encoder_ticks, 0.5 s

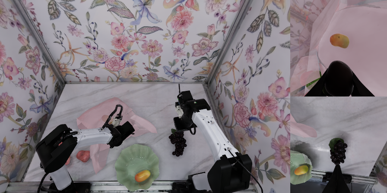R joints 11 80 73 -75 1 0, 255 -255 170, 15 1 -99, 18 -98 1, 0. L joints -49 103 57 -37 -51 -30, 303 153 62, 63 45 -63, -4 -79 -61, 43. Camera -127 -62 884, 64 -1 -77, 0 -100 1
2172,2957,2879,1198,2059,2049,0,1486,3221,2696,1623,1473,1710,43

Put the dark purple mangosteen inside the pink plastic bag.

2172,2957,2879,1198,2059,2049,0,1527,3254,2664,1725,1430,1715,37
